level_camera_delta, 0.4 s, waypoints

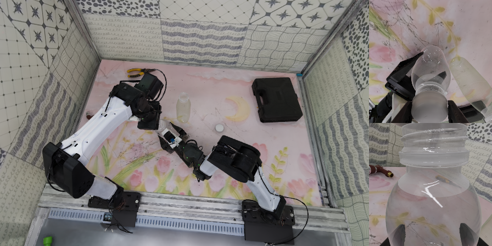R -73 834 398, -63 2 77, 74 -29 61, 62. L -100 728 380, 21 97 16, 11 -18 98, 40. Camera 920, 1 89 46, 100 -1 0

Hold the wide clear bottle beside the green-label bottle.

R499500500500499499460 L506518503500500501494
